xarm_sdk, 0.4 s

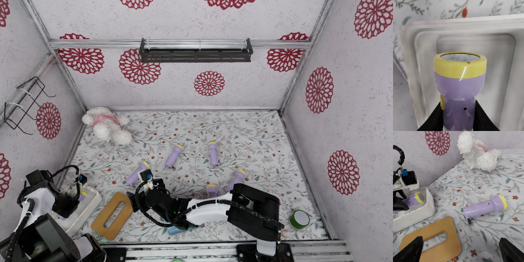R 213 156 131, 64 69 -35, 64 -72 -25, 90. L 180 442 54, 23 12 -97, -45 -87 -21, 36. Camera -139 -42 887, 64 -2 -77, -3 -100 1
right.set_servo_cartesian([213.4, 156.4, 131.2, -145.0, -64.6, 9.4])
right.set_gripper_position(813)
left.set_servo_cartesian([179.9, 442.0, 54.1, -167.6, -8.3, -29.5])
left.set_gripper_position(326)

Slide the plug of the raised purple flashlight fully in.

right.set_servo_cartesian([213.6, 156.4, 131.1, -145.1, -64.5, 9.5])
right.set_gripper_position(815)
left.set_servo_cartesian([196.7, 454.5, 29.9, -164.8, -9.1, -29.1])
left.set_gripper_position(162)
